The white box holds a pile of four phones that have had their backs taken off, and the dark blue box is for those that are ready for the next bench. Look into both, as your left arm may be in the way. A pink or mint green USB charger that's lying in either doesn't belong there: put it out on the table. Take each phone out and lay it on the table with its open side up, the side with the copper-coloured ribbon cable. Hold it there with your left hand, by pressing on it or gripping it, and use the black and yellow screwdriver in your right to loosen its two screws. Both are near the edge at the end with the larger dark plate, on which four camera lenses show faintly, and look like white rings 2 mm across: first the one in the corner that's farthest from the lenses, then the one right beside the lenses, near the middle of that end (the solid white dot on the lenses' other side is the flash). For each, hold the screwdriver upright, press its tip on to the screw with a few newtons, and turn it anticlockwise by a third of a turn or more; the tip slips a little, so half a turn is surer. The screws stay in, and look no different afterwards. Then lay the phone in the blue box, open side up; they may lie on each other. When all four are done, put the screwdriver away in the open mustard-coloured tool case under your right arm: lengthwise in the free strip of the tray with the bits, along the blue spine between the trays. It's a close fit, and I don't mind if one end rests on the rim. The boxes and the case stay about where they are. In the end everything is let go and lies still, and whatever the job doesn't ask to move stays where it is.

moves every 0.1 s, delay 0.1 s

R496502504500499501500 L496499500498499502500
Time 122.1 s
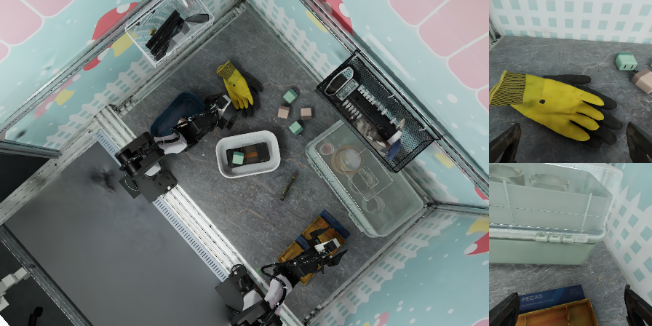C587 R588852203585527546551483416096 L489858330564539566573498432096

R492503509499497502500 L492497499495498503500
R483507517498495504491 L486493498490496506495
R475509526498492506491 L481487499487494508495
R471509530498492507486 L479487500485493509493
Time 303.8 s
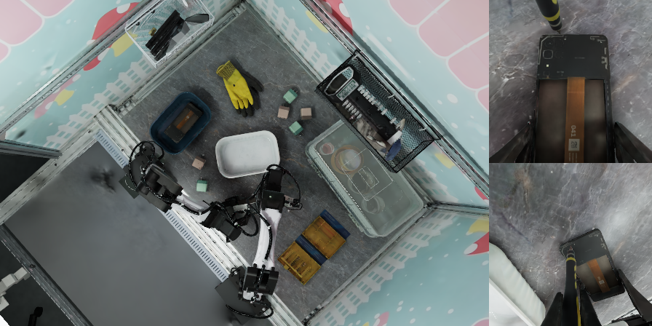C587 R521859240501600498484498401015 L504879227558579519531500405073

R501495497 L498502501
R502495499 L498502501
R502495500 L498501501
R502496501 L498501501
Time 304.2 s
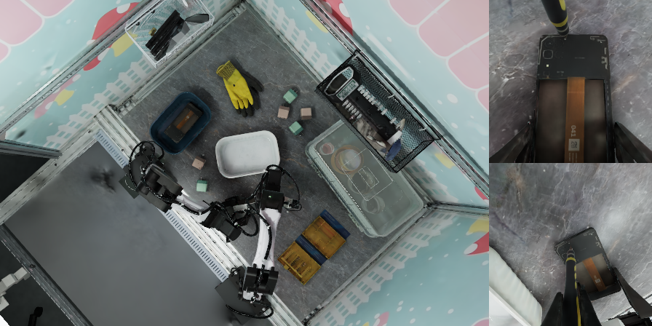C587 R521859239501600495483496402015 L504879227558579519531500405073

R502496502 L499502501
R501496502 L498502501
R501496502 L498502501
R500496502 L498501501
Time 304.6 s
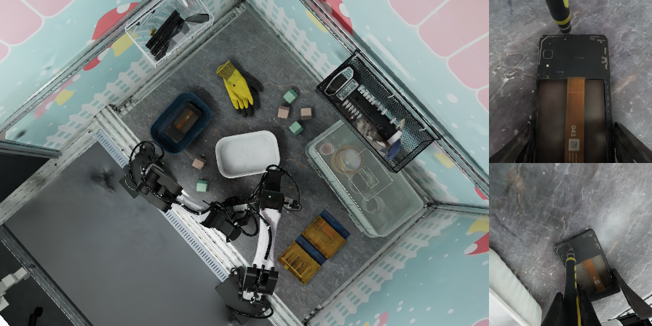C587 R521859239501600495483496402015 L504879227558579519531500405073

R500498502 L499502501
L499502501
L498502501
L498502501
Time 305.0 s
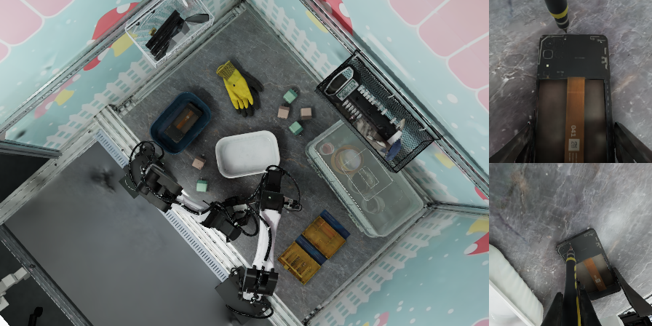C587 R521858239502600497483497401015 L504879227558579519531500405073

R500502501 L498502501
R500504501 L498502501
R500506501 L498502501
R499507501 L498502501
R499509500 L498502501
R499510499 L498502501
R500510498 L498501501
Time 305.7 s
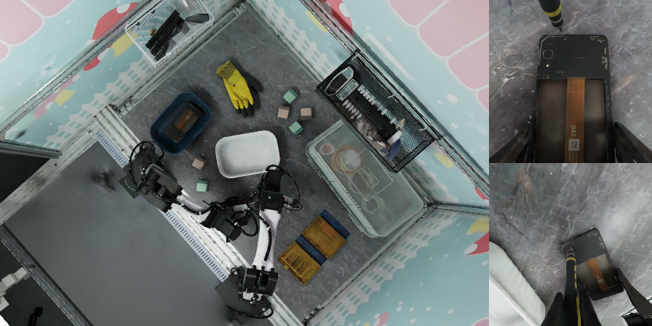C587 R521858240502600498484498401015 L504879227558579519531500405073

R500509498 L499502501
R500508497 L499502501
R500508497 L498502501
R499508496 L498501501
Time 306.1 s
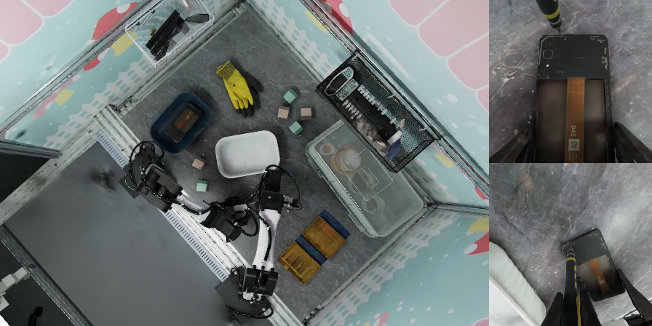C587 R521858241502600499484499401015 L504879227558579519531500405073

R500508496 L498502501
R500507497 L498502501
R500504499 L498502501
R500502500 L498501501
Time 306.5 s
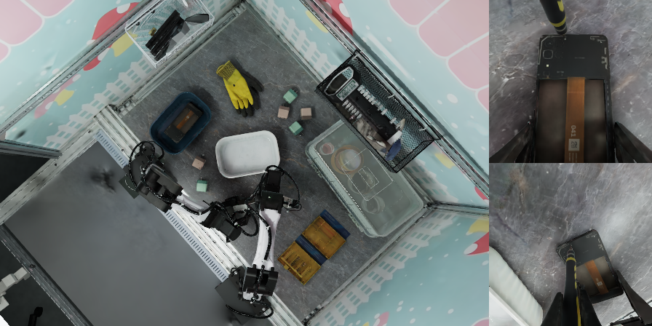C587 R521860240502600497484498401015 L504879227558579519531500405073

R500502500 L498502501
R500502499 L499501501
R500502499 L498502501
R500502499 L498501501
L498502501
L499502501
L498502501
L498502501
L498502501
R500503500 L498502501
R500505500 L498502501
R500506500 L499501501
R500506501 L499502501
R500506499500476501490 L498502501
R500506497500452501490 L498501501
R501506495500433501490 L498501501
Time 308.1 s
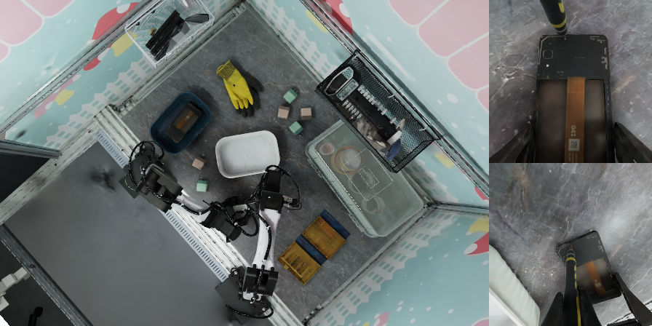C587 R521860239502600497494498400015 L504879227558579519531500405073

R502506495500423501490 L498502501
R503506496500418501490 L498502501
R504506496500416501490 L499501501
R505506497500415501490 L499501502
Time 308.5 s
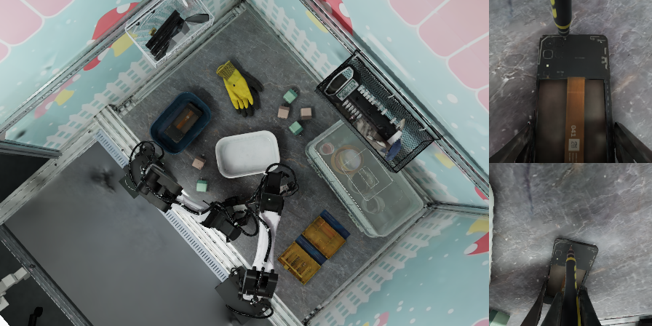C587 R520860237502600499561498421015 L504879227558579519531500405073

R506506499500414501490 L499501501
R506506500500414501490 L498501501
R507506502500414501490 L498501501
R506506503500414501490 L499501501
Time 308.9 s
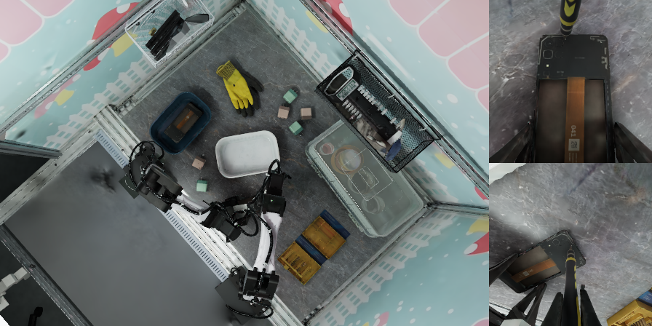C587 R521860235501600500599499490015 L504879227558579519531500405073

R506506505500413501490 L499501501
R505506507500413501490 L499501501
R505506508500413501490 L498501501
R503506507500437502490 L499501501
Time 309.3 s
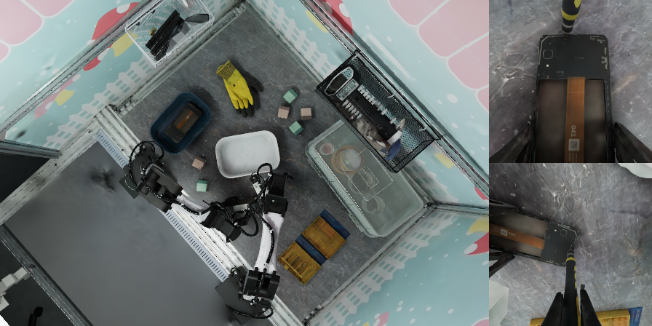C587 R523860234500600501575499567015 L504879227558579519531500405073

R502506506500461502490 L499501501
R501506505500481502490 L499501501
R501506505500491502490 L498501501
R500506504499495502490 L499501501
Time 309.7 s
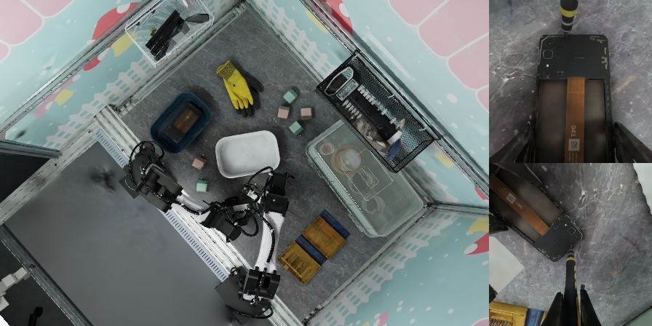C587 R525860234500600501542499591015 L504879227558579519531500405073

R500506504 L499501501
R500506504 L499501501
R500505503 L498501501
R500505502 L498501501
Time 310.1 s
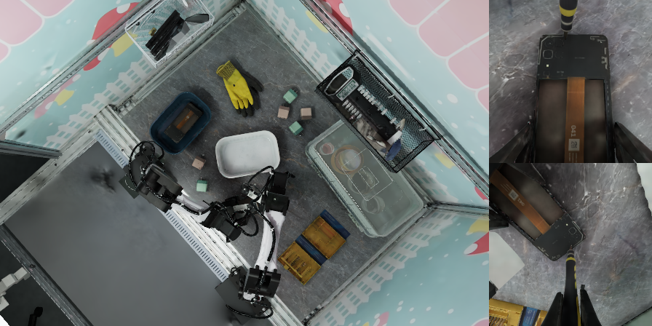C587 R525860235499600500538501593015 L504879227558579519531499405073

R499505502 L499501501
R499505503 L499501502
R499505502 L499501501
R499505502 L498501501
R499505502 L498501501
R499505502 L499501501
R499505502 L499501502
R499505502 L499501501
R499497501 L499501501
R499488502 L498501501
R499476502 L499501501
R500464502 L498501501
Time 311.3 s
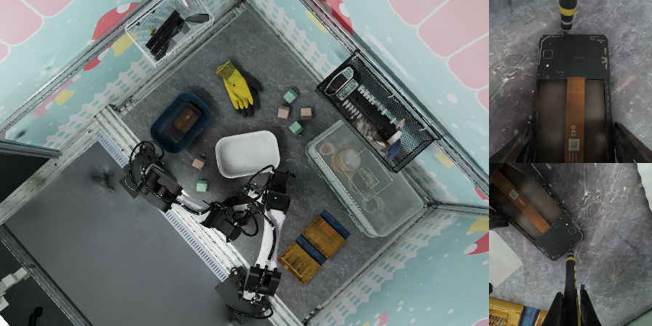C587 R525860235498600499538502593015 L504879227558579519531500405073

R504460497502503500490 L498501501
R508464490500505501490 L499501501
R519475483498510501490 L499501501
R528481481498513501490 L499501501
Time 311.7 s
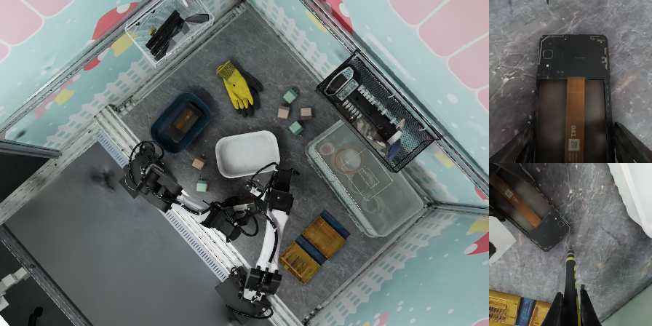C587 R528852238499600502540499592015 L504879227558579519531500405073

R535485482499516501490 L498493501
R538487483499517501490 L498485501
R526488488499513501490 L499484501
R518489490499510501490 L500470501
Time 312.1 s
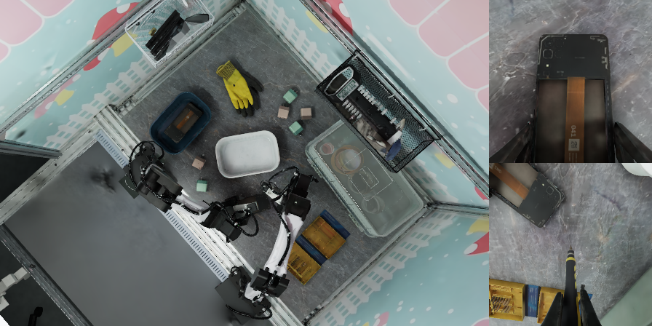C587 R541851234499600501554500584015 L503879227557580519532500405073

R513488490500509501490 L503455498
R506488492500507501490 L506456496498502497490
R503487492501508501490 L513444492496502492490
R498488493501508501490 L521433489494501488490
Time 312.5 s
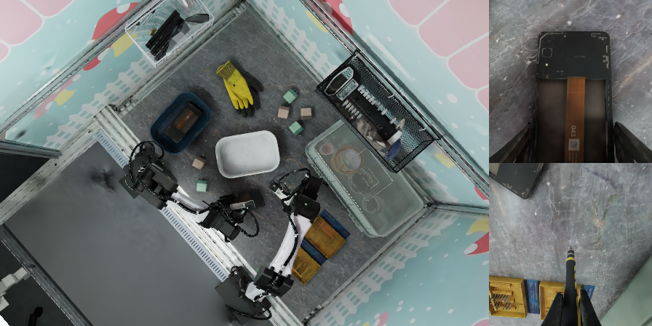C587 R547851232499600501559500580015 L497877230547585524531509405073

R495488494501506501490 L526434486493501485490
R496487492503511501490 L530427486492500482490
R497487489504516501490 L528425487492500482490
R497486490504514501490 L528433488493501482490
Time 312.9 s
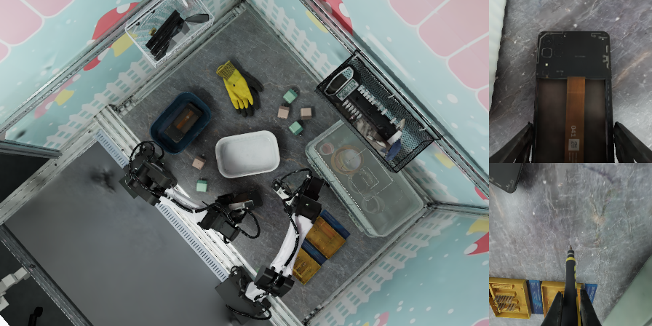C587 R547852232498600500564501577015 L495870231543587524530512405073

R498480490507518499490 L524435494492499481490
R498475491510522498490 L518439501493497481490
R498475489511525499490 L510439510493495481490
R500475490512527499490 L506439518493493480490
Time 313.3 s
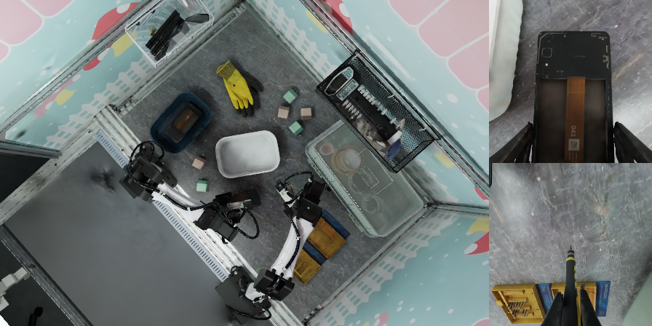C587 R548853229498600501576500565015 L493862232542587525530512405073

R500477493511523499490 L507445518493493480490
R499479494510521499490 L504450522495493481490
R498479495510520499490 L503453525495493481490
R498480494510520499490 L501452529496492481490
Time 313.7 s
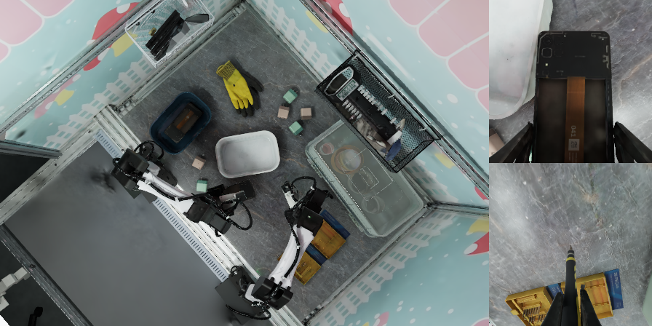C587 R549852226500600507587497548015 L487855240542587526536510407073

R498479496509516499490 L508455520496493480490
R499479496509516499490 L509457521496493480490
R499479496509517499490 L508461526497493481490
R499480493510519499490 L503460534497492480490
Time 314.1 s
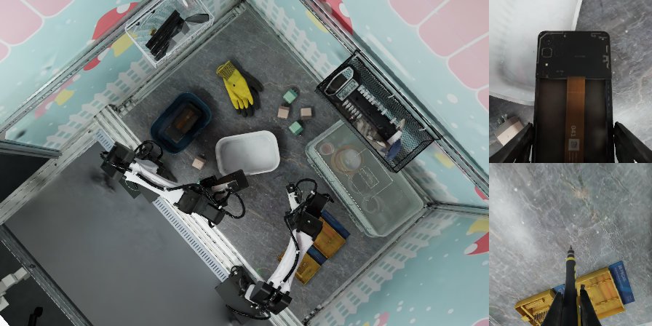C587 R549851225502599510594495535015 L481852249540587528541510410073

R498479495509516499490 L509460524497494480490
R498479495509516498490 L509463524498495480490
R499479496510517498490 L509466527499495481490
R499480493510519499490 L505467535499494482490
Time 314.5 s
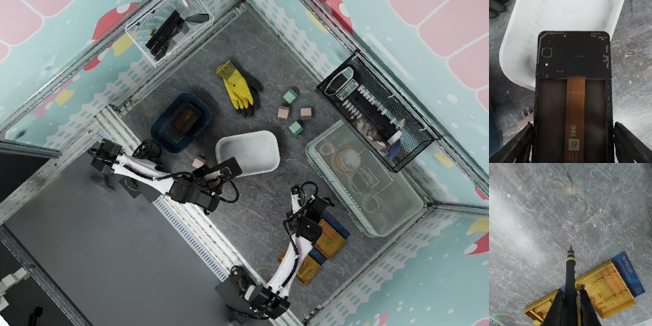C587 R550851223504599513598493521015 L475849259539587531549509414073

R500480495509516498490 L510466525499496481490
R500479496509516498490 L511467524500497481490
R500480496509517498490 L509470527500498482490
R501481494509519498490 L506470535500496482490
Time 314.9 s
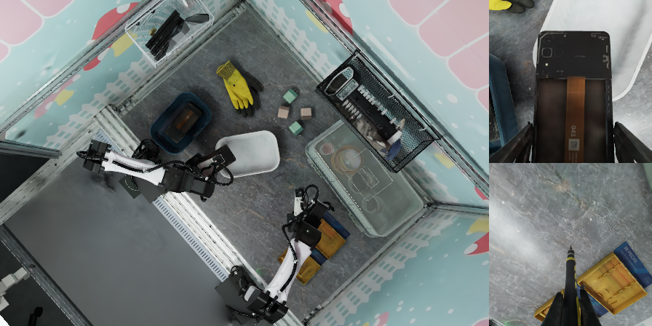C587 R550850222506599515600493507015 L469849269536587534556509418073

R501481495509516498490 L511469526501498481490
R501480495509516497490 L510469525502499481490
R502480494509517497490 L508471528503499481490
R502480493509519497490 L503471537504496481490
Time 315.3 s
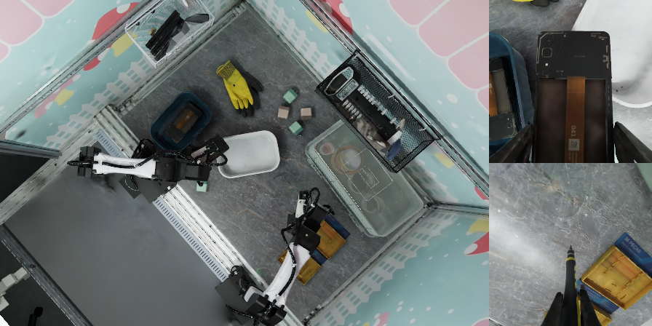C587 R550850220508598517599493493015 L463849279533588535562507422073

R503480494509516497490 L509469528505499481490
R504481494509518496490 L508469527507501482490
R504482493509520496490 L505470529507502482490
R504482493509520496490 L504471531508500482490
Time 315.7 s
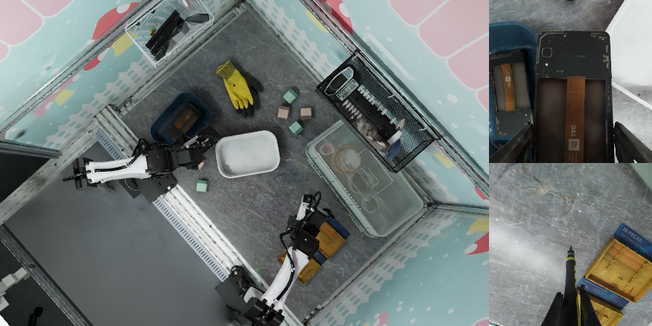C587 R551849219510598519597494478015 L456850287531589535568505427073

R505481492510523496490 L501470532510501482490
R506481491511525495490 L499470533512502482490
R505481492510521495490 L504470530512503483490
R506481492510523495490 L501470531514504484490
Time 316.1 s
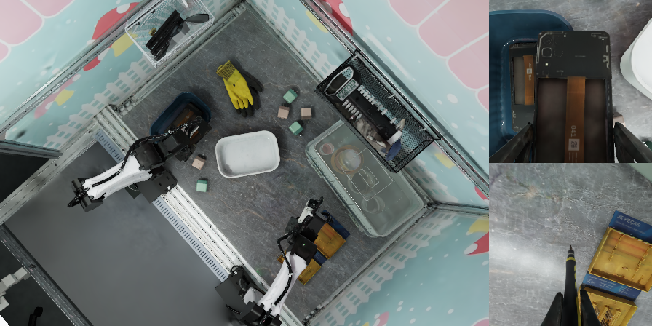C587 R551849216514597520592495460015 L447851295530589535576500435073

R508481492511526495490 L499470533516505485490
R508482489511529495490 L492471538517502485490
R508482487512531495490 L490471540519503487490
R509482487511531493490 L496476537521507489490
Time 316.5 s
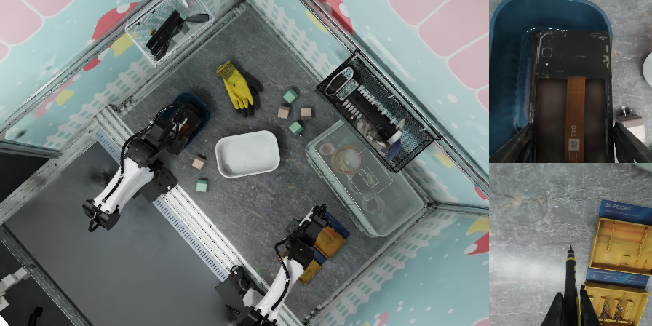C587 R552849214520596521581496441015 L439852300530589534581495442073

R509482486510532491490 L500481535523508491490
R510483485508532489490 L507492531523510493490
R510483485507531487490 L511496533525510493490
R508483490506523488490 L512487536527508493490
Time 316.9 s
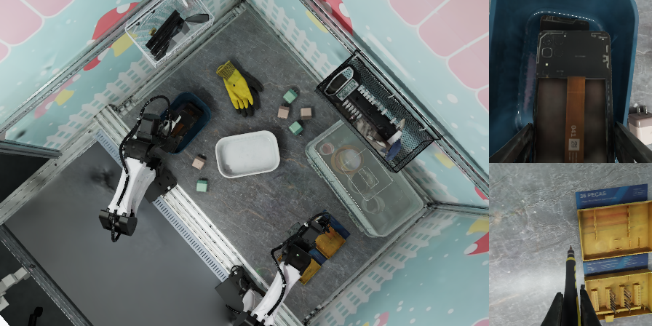C587 R554849209529594517561495421015 L434860300532590529581489443073

R507483491506520488490 L512483539529506494490
R508483492506518488490 L512479542530505494490
R507483491506517489490 L511483540528504494490
R506483492506515489490 L511481540527503494490
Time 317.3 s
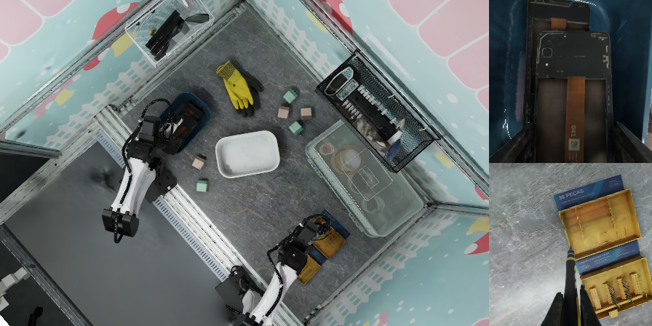C587 R556850207537592510546491412015 L434867299534589529580489440073

R505482494506513490490 L511476541527503494490
R505483494505512490490 L510475539526503495490
R505483493505513490490 L509476537525503496490
R505484492505513490490 L508478535524503496490
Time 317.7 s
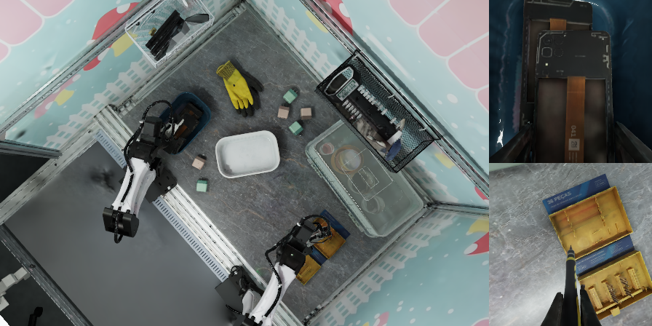C587 R557849205542591507536490407015 L435870301536588532579490439073

R504485491504513490490 L507479534523502496490
R504484490504513490490 L506481532522502497490
R504484492504511490490 L506480531521502497490
R503484492504509492490 L505479529519502498490
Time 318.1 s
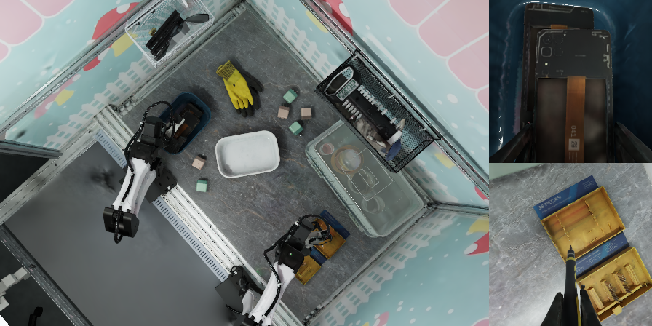C587 R557850204546589503527489404015 L436871302537586535578491438073

R502485494504506493490 L505479527518501498490
R502484495504505493490 L504479527518501498490
R501485495503504494490 L504479527518501498490
R501484495503503494490 L504479527518501498490
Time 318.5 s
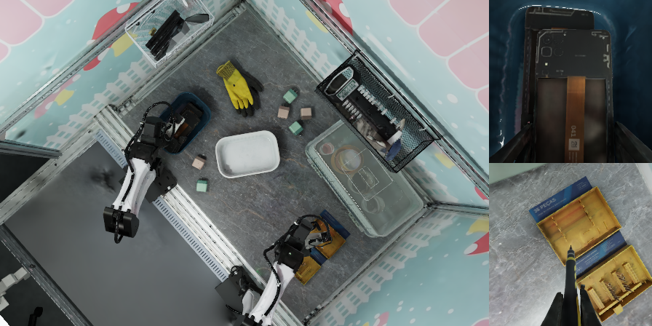C587 R558849203548588501523489403015 L436871303538585536578492438073

R501487496503502495490 L504479525517501498490
R501491497502501496490 L504479525516501498490
R501497499 L504479524515501498490
L504481522513500498490
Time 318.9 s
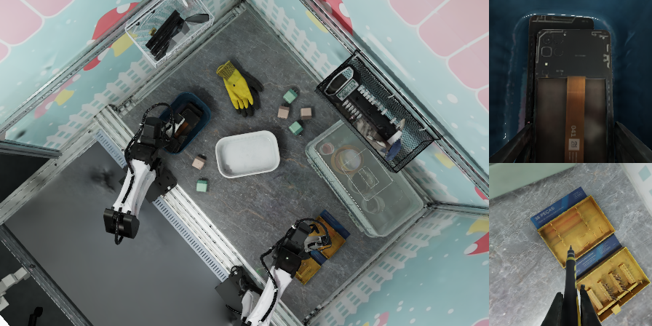C587 R558845202552585503520491402015 L436870304538584539577494437073

L503483518510500498490
L503486515508500498490
L503489511506500498490
L503491507504500499490
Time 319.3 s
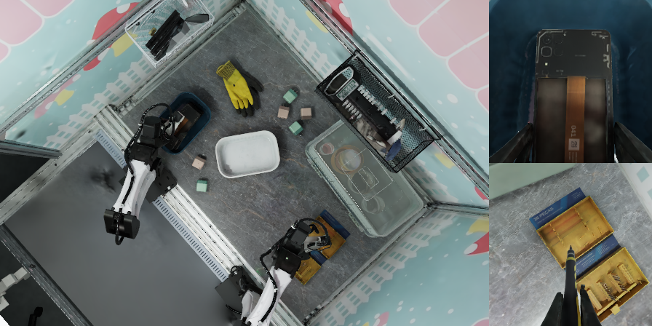C587 R558845202552585502520490402015 L436868308539580545577499436073

L502494504
L501497501
hold
L500501498
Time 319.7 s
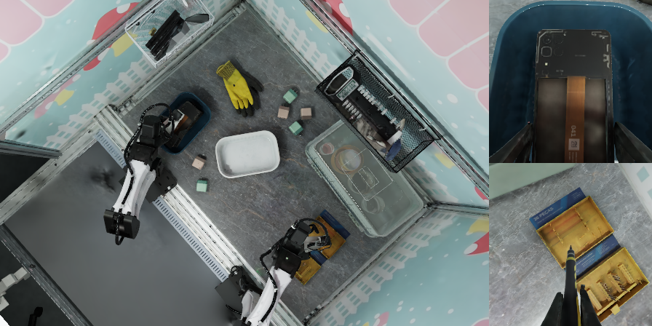C587 R558845202552585502520490402015 L437866310539578548577500437073

L500501498
L500501498
L500501498
L500501498
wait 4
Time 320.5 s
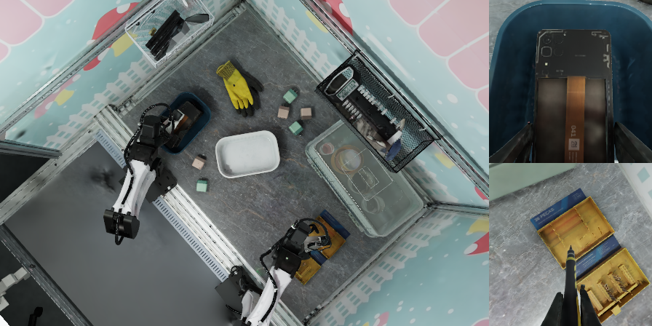C587 R559845202553585503520491402015 L437866309539578548577500437073

hold
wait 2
R500501497500504499490 L500501500498500501490
R501501494500508498490 L500502500497500502490
R501501492500512496490 L500505500496500503490
